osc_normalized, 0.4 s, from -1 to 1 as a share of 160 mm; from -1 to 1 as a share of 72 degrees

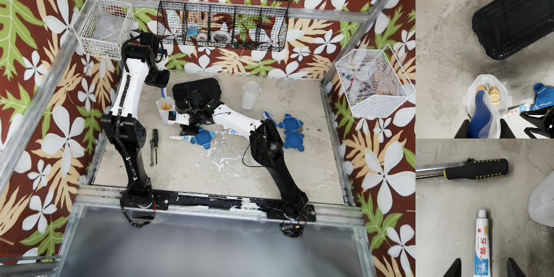R 313 185 78, -5 62 -78, 100 8 1, 43. L 428 270 248, 35 -8 -93, -20 -98 1, 26. Camera -178 43 944, 47 2 -88, 7 -100 2

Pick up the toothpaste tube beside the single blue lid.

[0.003, 0.077, -0.251, 0.002, -0.001, -0.006, 0.08, 0.026, -0.005, -0.071, 0.002, 0.004, 0.001, 0.53]
